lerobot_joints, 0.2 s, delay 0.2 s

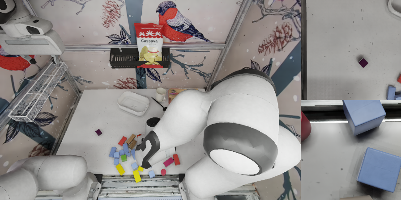R joints 22 -2 38 -172 34 162 -108, 152 -76 74, -17 0 -99, 1 100 0, 45. L joints 2 -34 4 -116 2 80 52, 339 353 578, -3 0 -100, -1 -100 0, 77. Camera -120 -58 881, 65 0 -76, -1 -100 0
{"right_j1.pos": 21.9, "right_j2.pos": -2.3, "right_j3.pos": 38.4, "right_j4.pos": -172.1, "right_j5.pos": 34.2, "right_j6.pos": 162.4, "right_j7.pos": -107.6, "right_grip.pos": 58, "left_j1.pos": 2.4, "left_j2.pos": -34.0, "left_j3.pos": 3.7, "left_j4.pos": -116.0, "left_j5.pos": 2.3, "left_j6.pos": 80.4, "left_j7.pos": 51.5, "left_grip.pos": 99}

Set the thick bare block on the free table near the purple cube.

{"right_j1.pos": 21.5, "right_j2.pos": 5.5, "right_j3.pos": 38.1, "right_j4.pos": -170.5, "right_j5.pos": 34.9, "right_j6.pos": 167.1, "right_j7.pos": -107.5, "right_grip.pos": 62, "left_j1.pos": 2.4, "left_j2.pos": -34.0, "left_j3.pos": 3.7, "left_j4.pos": -116.0, "left_j5.pos": 2.3, "left_j6.pos": 80.4, "left_j7.pos": 51.5, "left_grip.pos": 100}
